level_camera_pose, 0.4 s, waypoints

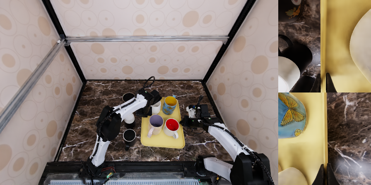R 289 785 389, -39 82 41, 89 46 -8, 6. L 28 780 436, -8 99 11, 100 9 -4, 7. Camera 880, 0 77 64, 100 -1 0
R572696347461582541589546492006 L507695359492599511600509496007

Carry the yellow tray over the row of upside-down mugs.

R561674349461581543589545495000 L496674358492599512600509496000
